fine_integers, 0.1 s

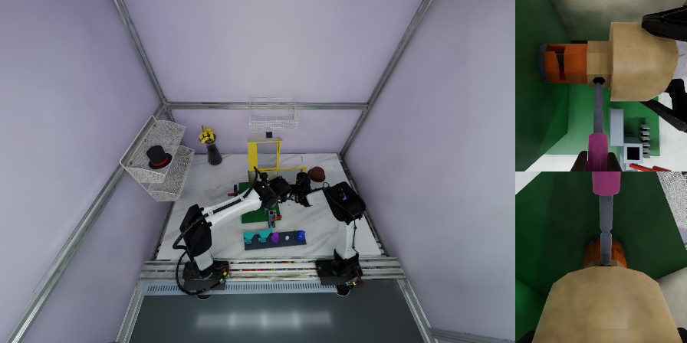R 362 2 123, 9 99 -11, 54 4 84, 82. L 277 42 184, 54 7 -84, 10 -99 -1, 12. Camera -126 80 892, 62 -2 -78, -2 -100 1
36209,204,12338,-6832,-20117,-18559,8244,27661,4151,18357,-29704,-1460,-8779,1201

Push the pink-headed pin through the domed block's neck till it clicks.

36209,205,12338,-6832,-20117,-18559,4169,28233,4159,17949,-29686,-1473,-8772,0
